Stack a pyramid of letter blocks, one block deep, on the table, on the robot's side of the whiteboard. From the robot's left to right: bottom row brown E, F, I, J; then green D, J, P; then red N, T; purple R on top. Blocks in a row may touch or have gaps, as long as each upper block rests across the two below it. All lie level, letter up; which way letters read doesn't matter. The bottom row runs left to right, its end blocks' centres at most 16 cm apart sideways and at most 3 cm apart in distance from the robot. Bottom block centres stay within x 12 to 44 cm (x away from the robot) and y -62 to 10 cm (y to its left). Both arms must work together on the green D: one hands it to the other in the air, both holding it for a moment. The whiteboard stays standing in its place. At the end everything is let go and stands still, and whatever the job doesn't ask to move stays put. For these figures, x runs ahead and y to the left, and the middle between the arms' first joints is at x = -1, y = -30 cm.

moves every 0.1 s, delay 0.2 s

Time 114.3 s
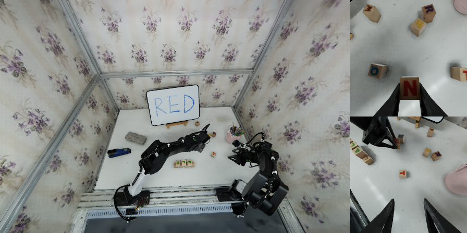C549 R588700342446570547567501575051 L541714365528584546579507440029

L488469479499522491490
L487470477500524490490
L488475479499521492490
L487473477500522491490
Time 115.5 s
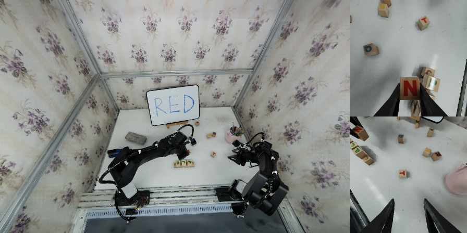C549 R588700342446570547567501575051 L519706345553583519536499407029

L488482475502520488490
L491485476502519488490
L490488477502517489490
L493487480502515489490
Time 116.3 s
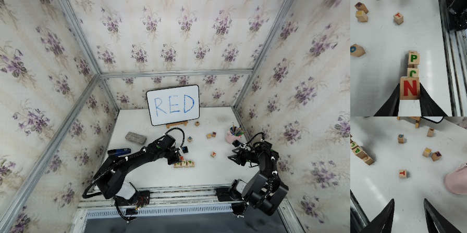C549 R588700342446570547567501575051 L508706334563577505509499400029

L504494495500504493490
L504494496500503493490
L505494496500503493490
L505493496500503493490
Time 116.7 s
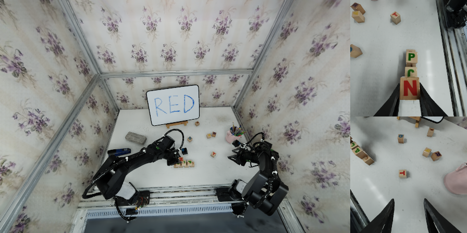C549 R588700342446570547567501575051 L508708333564577504507500400029

L505491496499503493490
L505489497499503493490
L505489496499503494490
L504490496499503494490
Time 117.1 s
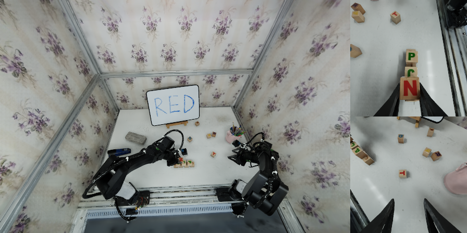C549 R588700342446570547567501575051 L508709333565576505507500400029

L504490496499503494490
L504491497499503495490
L503492497500502496490
L502493498500501497490
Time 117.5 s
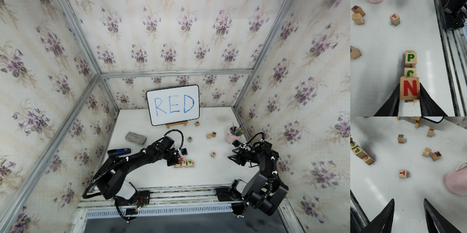C549 R588700342446570547567501575051 L508708333567575503506499400029

L501495499
L500498500
hold
hold
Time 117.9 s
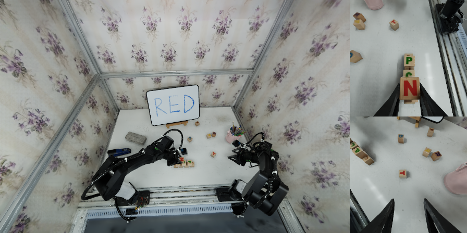C549 R588700342446570547567501575051 L509706332569572502504499400029

hold
L499504500
L499507499
L499509499
L499508500
L501507501
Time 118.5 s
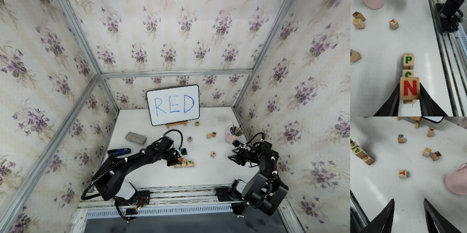C549 R588700342446570547567501575051 L509707332569572502504499400029

L501507501
L501507501
L501506501
L501505501
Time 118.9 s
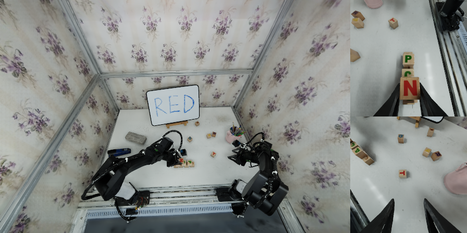C549 R588700342446570547567501575051 L509708331570572503504500400029

L501505501
L500505501
L500505501
L500505500
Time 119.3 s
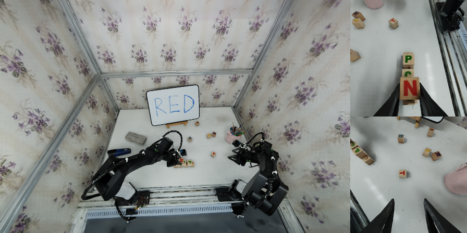C549 R588700342446570547567501575051 L509708331570572503504500400029

L500503501
hold
hold
hold
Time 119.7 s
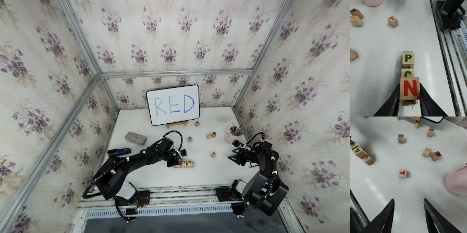C549 R588700342446570547567501575051 L509709331569572502504499400029

hold
R491504504497500497500 L501500501500500500524
R482508509495500494500 L500500501500500500524
R474513513492500492500 L500486501500500500520
R474518514490502492500 L501472500
R479521515489505491500 L492461505
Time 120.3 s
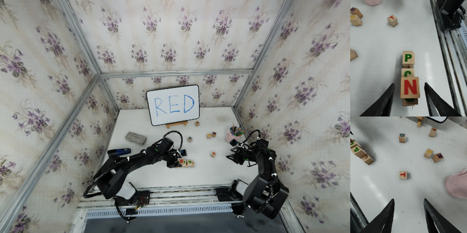C549 R584700343448573544564499577051 L509710331569572502504499400051

R482521516490507491500 L483455510
R488519514491507492500 L479464508
R489520514492507492500 L472481506
R488520514492506492500 L466493504498504501500
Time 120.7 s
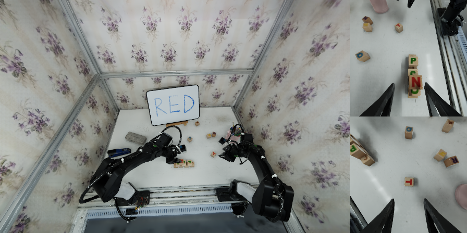C549 R574704346453581535561501580051 L507699336569572505507501400052

R486519515493504492500 L463497507498504501500
R490518515495504492500 L463498509499505499500
R494515515497504493500 L466498510500507498500
R495513515498504493500 L467502510499507498500
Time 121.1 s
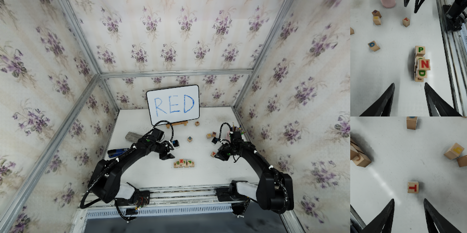C549 R569711348460588526561504579051 L495698341567574507510500401052

R497509512500503495500 L471503507499507498500
R499504511501503497500 L476500504499507498500
R501501509502502499500 L482498502500507497500
R500500507 L486497501500507497500
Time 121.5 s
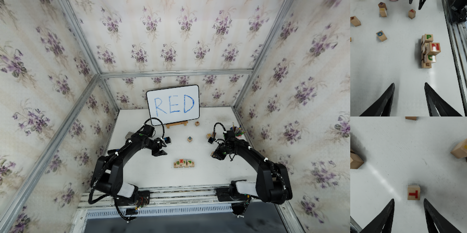C549 R567715349466591523563504578051 L483700347567574506510499401052

R500500506 L491496498499506497500
R499500506 L493496497498505497500
R500500505 L494495497498504496500
R500500504 L494495498498503496500
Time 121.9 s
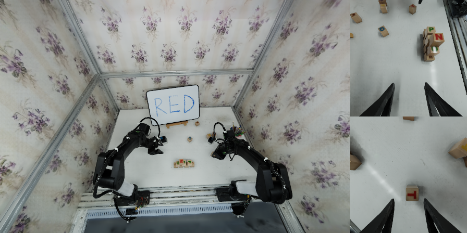C549 R567715350467591524563503577051 L478702350567574505507500400052

R500500502 L495496498498503496500
L496495498498503497500
L496495498498502497500
L497494498498502497500
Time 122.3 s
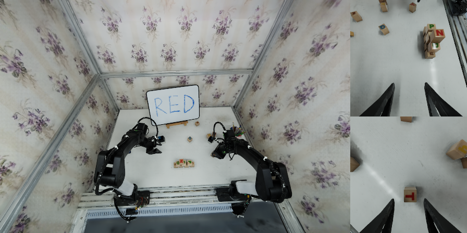C549 R567715352467591525564502577051 L475702351567574504506500400052

L499495496498502497500
L501494495498502496500
L502494495498502496500
L502494495498502496500
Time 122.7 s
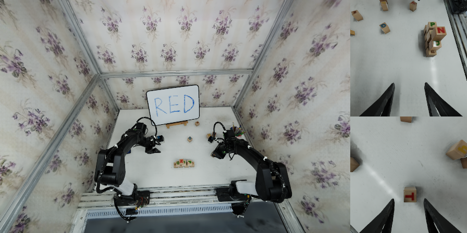C549 R567715352467591525564502577051 L473702352567574504506501400052

L502494494497502497500
L502495495498501497500
L501497497
L500498498
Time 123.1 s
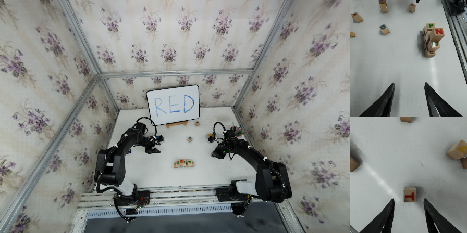C549 R567715352467591525564502577051 L474702351568573503504500400052

hold
hold
hold
hold
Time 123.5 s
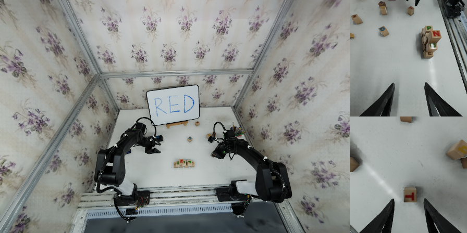C549 R567715352467591525564502577051 L474701351569572502504499400052

hold
R500508500500501500500
R501514501
R501519501
R501519499
R501516499
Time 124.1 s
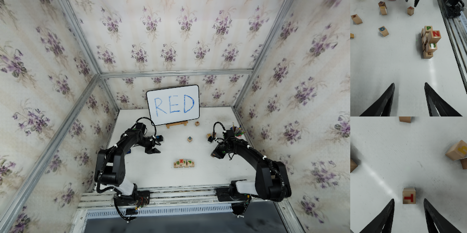C549 R567716352467591525564502577051 L474701350569572502504499400052

R501513500
R501513499
R501513498
R502513498
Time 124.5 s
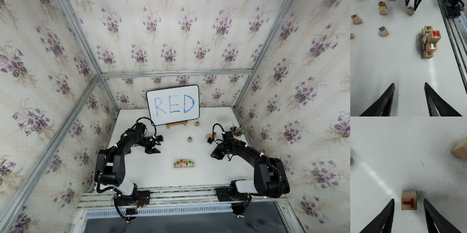C549 R567720353467591525564502577051 L474701350569572502504499400052

R502513498
R501510497
R501507497
R501505497
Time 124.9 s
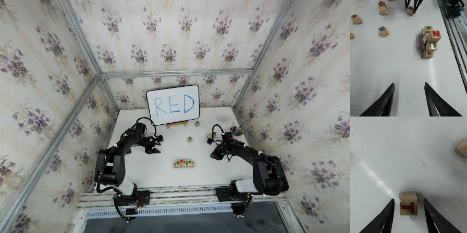C549 R567723353467591525564502577051 L474701350569572502504499400052

R501505496
R501505495
R501505495
R502504496
